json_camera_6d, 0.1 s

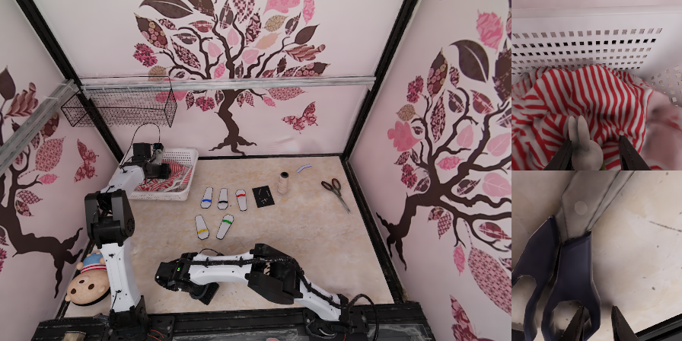R -167 413 804, 6 62 78, 85 38 -36, 28. L -409 3 1062, 8 3 100, 99 7 -8, 44. Camera 894, 0 -66 -75
{"right": {"position": [-0.167, 0.413, 0.804], "rotation": [0.519, -0.689, 0.506, 0.853, 0.378, -0.361], "gripper": 0.028}, "left": {"position": [-0.409, 0.003, 1.062], "rotation": [0.071, -0.997, 0.023, 0.995, 0.069, -0.078], "gripper": 0.044}}

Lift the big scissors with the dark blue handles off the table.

{"right": {"position": [-0.170, 0.414, 0.807], "rotation": [0.525, -0.685, 0.505, 0.850, 0.390, -0.354], "gripper": 0.027}, "left": {"position": [-0.410, -0.013, 1.015], "rotation": [0.072, -0.997, 0.010, 0.995, 0.071, -0.077], "gripper": 0.045}}
